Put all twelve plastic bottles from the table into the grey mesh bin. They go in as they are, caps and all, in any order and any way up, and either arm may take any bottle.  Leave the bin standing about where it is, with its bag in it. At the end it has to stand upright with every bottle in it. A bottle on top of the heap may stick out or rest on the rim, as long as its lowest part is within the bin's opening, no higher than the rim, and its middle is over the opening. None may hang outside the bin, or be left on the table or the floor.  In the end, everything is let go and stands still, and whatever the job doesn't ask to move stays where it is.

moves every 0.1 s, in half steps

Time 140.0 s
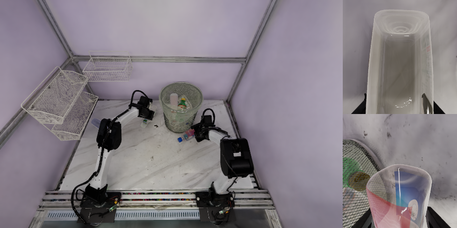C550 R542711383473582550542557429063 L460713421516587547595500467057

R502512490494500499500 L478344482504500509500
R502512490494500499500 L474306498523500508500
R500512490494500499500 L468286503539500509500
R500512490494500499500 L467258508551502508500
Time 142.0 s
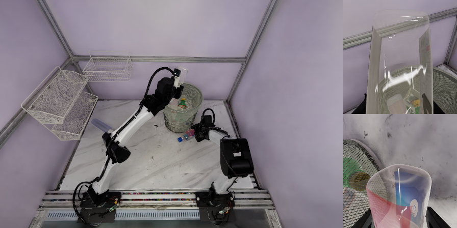C550 R542711383473582550542557430063 L510628411536523591590518460057

R501512488494500501500 L518580545507482522500
R502512490494500499500 L490588549504480536500
R501512488494500499500 L463570540501480539500
R501512488494500499500 L454556530498482541500
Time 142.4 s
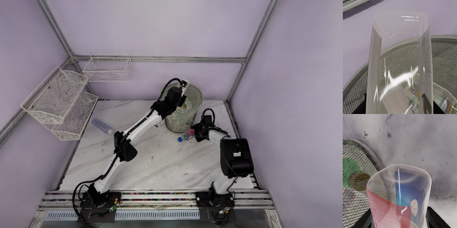C550 R542711383473582550542557430063 L513648417526533591587532463057

R503512488494500499500 L456520522502486527500
R503512488494500499500 L464494522507490514500
R502512490494500501500 L473472518511494505521
R502512490494500499500 L480462516513494499521
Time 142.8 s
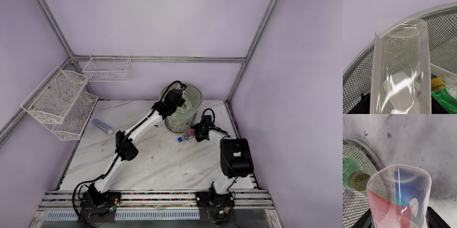C550 R542711383473582550542557430063 L509656418518540590583542465070

R500512490494500499500 L485462513511496497513
R502510490494500499500 L487462511511496497500
R502512490494500499500 L485462511511496497500
R502512490494500499500 L487462511511496497500
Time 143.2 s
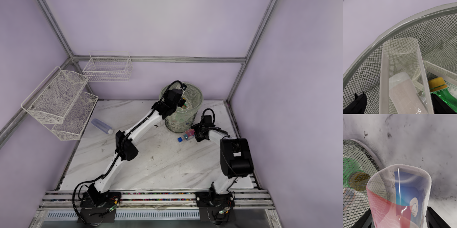C550 R542711383473582550542557430063 L509656419517539590583543465077

R502512490494500501500 L493440488508500492500
R500512490494500499500 L503416462505506487500
R500510490494500499500 L510400441504512483500
R502512490494500501500 L512378425503516478500
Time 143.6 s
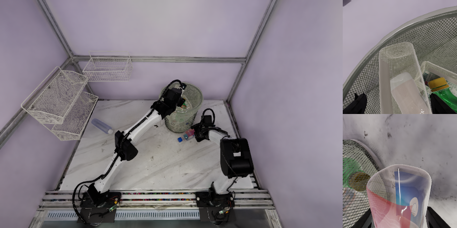C550 R542711383473582550542557430063 L508653417518539590583543465077

R502512490494500501500 L516362407503522472500
R502510490494500499500 L521366398499526469500
R500510490494500499500 L517382387488534466500
R500510490494500499500 L512396382478542464500
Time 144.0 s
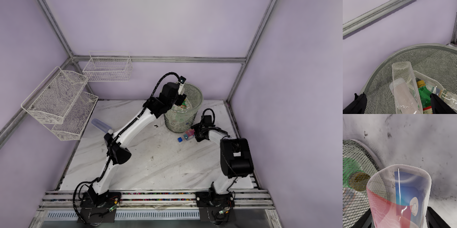C550 R542711383473582550542557430063 L510635407530534589585533458077

R500512490494500499500 L488430388462546462500
R502512490494500501500 L468460393451548463500
R502512490494500501500 L453494431453534472500
R500512490494500499500 L444516470462518480500
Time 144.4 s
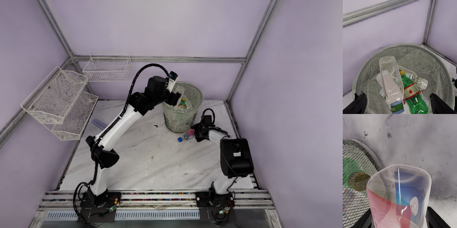C550 R542711383473582550542557430063 L505625394552541575579511439077

R500510490494500499500 L467522484474512489500
R503512488494500501500 L493522480483510494500
R500510490494500501500 L509504473489510493500
R501512488494500501500 L509492471493508494500
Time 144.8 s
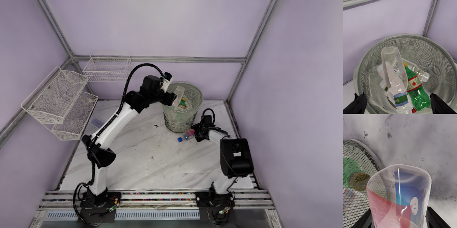C550 R542711383473582550542557430063 L500630396553547570579503438077

R500512490494500501500 L507482473498508493500
R501512488494500499500 L506482475498506493500
R501510488494500499500 L504480476499506494500
R500512490494500501500 L502482482
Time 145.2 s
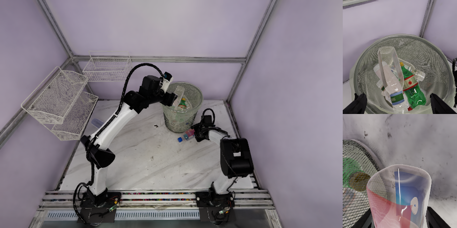C550 R542711383473582551542557430063 L500629393556547568577501436077

R500512490494500501500 L501490488
R501512488494500501500
R501510488494500499500 L501508502
R500510490494500499500 L503508505
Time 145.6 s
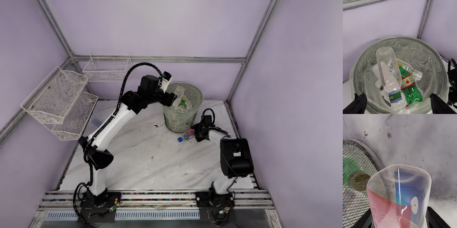C550 R542711383473582551542557430063 L500627392557546568577500436077

R501512488494500501500 L503504505
R503512488494500501500 L503504505
R503512488494500501500 L503504505
R501512488494500501500 L503504505
R501512488494500499500 L503504505
R501512488494500501500 L501504504
R501512488494500501500 L501504504
R504476483490500498500 L436528491477472509505
R506442477488500497500 L372556477453446515505
R518426459484496490500 L325574468439426522500
